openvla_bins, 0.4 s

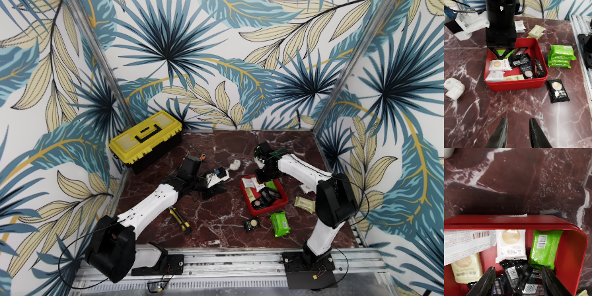R 204 153 927, -2 47 88, 95 -28 17, 49. L 5 168 790, 82 24 53, 18 76 -63, 22. Camera 895, 2 -62 -78

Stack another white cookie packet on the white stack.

128 128 128 127 129 128 148 128 128 128 128 128 128 66
